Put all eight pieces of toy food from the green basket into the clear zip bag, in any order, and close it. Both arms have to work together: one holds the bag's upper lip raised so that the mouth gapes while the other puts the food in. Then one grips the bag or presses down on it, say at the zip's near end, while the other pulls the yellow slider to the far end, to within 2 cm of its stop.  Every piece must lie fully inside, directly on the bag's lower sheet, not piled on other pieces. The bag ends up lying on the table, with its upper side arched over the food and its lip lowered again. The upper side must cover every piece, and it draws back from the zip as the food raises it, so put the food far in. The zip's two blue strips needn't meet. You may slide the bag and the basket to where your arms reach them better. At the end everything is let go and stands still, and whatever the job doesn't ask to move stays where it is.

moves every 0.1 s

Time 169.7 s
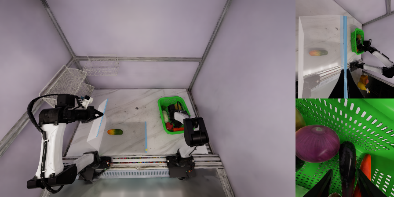C551 R573720354544588515558485420056 L433642332559569542575434502003

R501509498500499502493
R500507497500499502493
R500506497500499502486
R499506496500499502486
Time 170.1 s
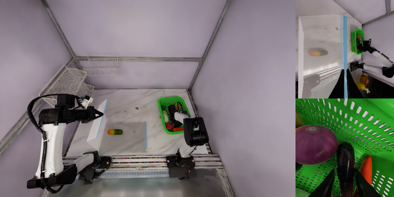C551 R574720355544588516558486420042 L433642332559569542575434502003

R498506497500499502486
R498505497500499502486
R498504497500499502486
R498503497499499502486
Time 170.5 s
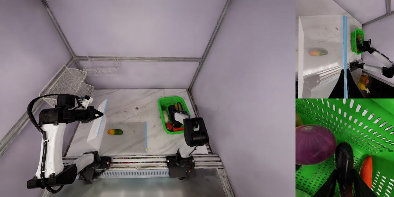C551 R574721355544588517558487420036 L433642332559569542575434502003

R498503497499500502493
R498503497498500502493
R498503497498500502493
R498503497
R498503497
R498503497
R498503497
R498503498
R498503498
R498503497
R498503497
R498503497
R498503498
R498503497
R498503498
R498490498
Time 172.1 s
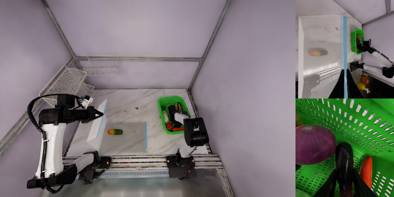C551 R574721355544588517558487420036 L433642332559569542575434502003

R498477498
R498457498
R498438499
R500424500502496499490
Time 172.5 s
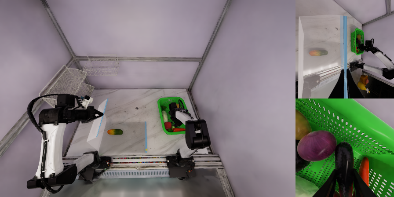C551 R573711355541590516559488420036 L433642332559569542575434502003

R502420498501493498490
R501429493499486497490
R500437491498481497490
R488452488498476497490
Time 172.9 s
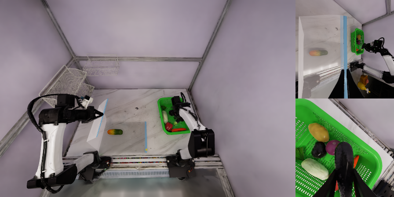C551 R572692356537590524569490429035 L433642332559569542575434502003

R478462488499474498490
R467473488500474498490
R459480490502475499490
R467485492503481499490
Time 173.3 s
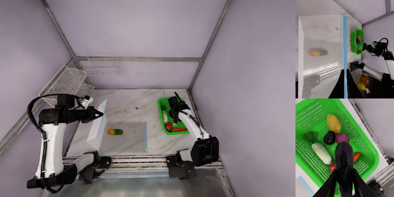C551 R561686352530590532586489450035 L433642332559569542575434502003

R468489491503483499490
R466491490503483499490
R471491492503485499490
R468490492504484500490
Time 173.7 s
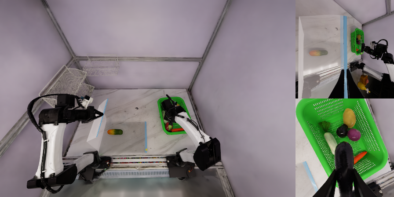C551 R550686349522590536594489468035 L433642332559569542575434502003

R466489492504484500490
R471489494504486500490
R467489494505484501490
R465489494505484502490
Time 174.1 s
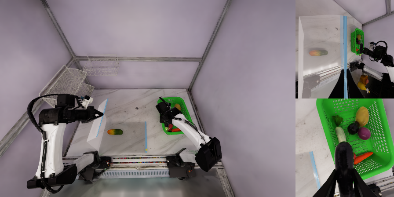C551 R539686346516591539598489485035 L433642332559569542575434502003

R469489496505486502490
R464488496506484502490
R462488497506483503490
R466489499506485502490
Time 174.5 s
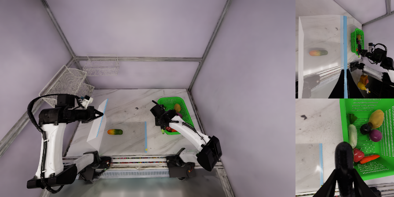C551 R528686343507591541599491504035 L433642332559569542575434502003

R462490499506484503490
R459491499506483503490
R462491500505485503490
R459491500505484504490
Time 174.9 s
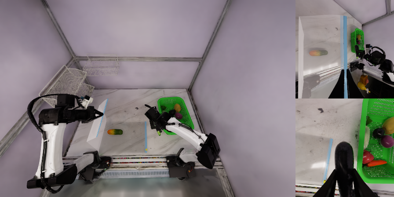C551 R518688340499591542597491522035 L433642332559569542575434502003

R456491500505483504490
R460489502506485505490
R455489501506483506490
R453490501506482507490
